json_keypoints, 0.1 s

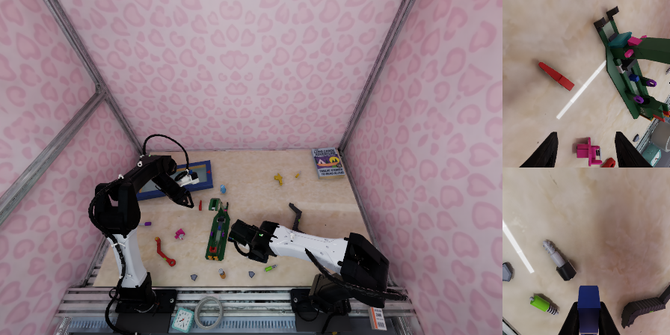R 168 -100 85, 32 0 -95, 92 -25 31, 18. L 351 209 87, -21 -48 -85, -57 -65 50, 56. Camera -114 -80 884, 64 1 -77, 0 -100 -2
{"right": {"points": [130.1, -99.3, 199.1, 151.1, -95.1, 79.5, 185.6, -104.7, 91.1]}, "left": {"points": [375.6, 266.3, 189.7, 329.1, 184.2, 106.4, 372.6, 233.1, 68.4]}}

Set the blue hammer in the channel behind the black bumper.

{"right": {"points": [135.3, -58.2, 210.8, 177.8, -47.6, 98.6, 195.9, -48.8, 107.1]}, "left": {"points": [375.7, 266.3, 190.0, 329.3, 184.3, 106.6, 372.6, 233.0, 68.7]}}
